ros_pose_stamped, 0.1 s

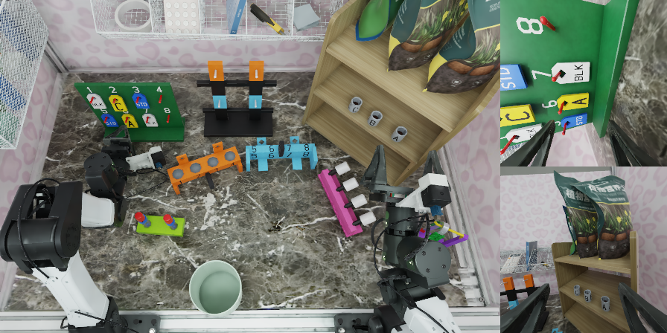R 295 -289 326, 94 -9 34, -6 -99 -11, 94. L 470 324 63, 96 0 -30, -30 -1 -96, 69. Camera 21 -1 896, 40 -1 -91, 0 -100 1
right_pose: {position: {x: 0.2953, y: -0.2890, z: 0.3261}, orientation: {x: -0.573, y: 0.063, z: -0.817, w: 0.007}}
right_gripper: {position: 0.0942}
left_pose: {position: {x: 0.4702, y: 0.3243, z: 0.0632}, orientation: {x: -0.572, y: 0.567, z: -0.420, w: 0.420}}
left_gripper: {position: 0.0686}

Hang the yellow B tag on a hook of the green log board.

right_pose: {position: {x: 0.2952, y: -0.2890, z: 0.3262}, orientation: {x: -0.572, y: 0.063, z: -0.818, w: 0.007}}
left_pose: {position: {x: 0.4441, y: 0.3383, z: 0.0668}, orientation: {x: -0.626, y: 0.536, z: -0.409, w: 0.393}}
left_gripper: {position: 0.0680}
